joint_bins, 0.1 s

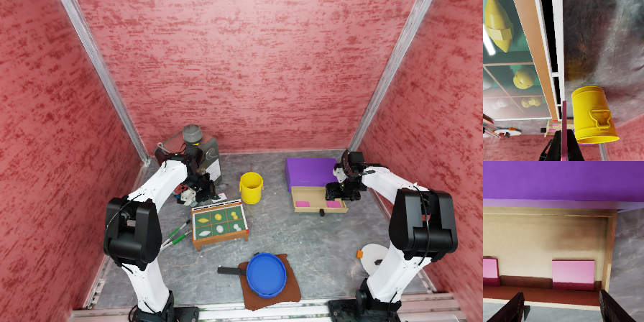R joints -7 103 73 -45 -5 -6, 381 -336 80, 26 3 -97, 0 -100 -3, 65. L joints -11 106 88 -61 25 -113, 365 156 141, 9 -44 -89, 99 15 3, 3. Camera -99 62 803, 70 -1 -71, -4 -100 -2

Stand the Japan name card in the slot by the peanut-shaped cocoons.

128 128 128 128 128 128 175 128 128 128 128 128 129 0
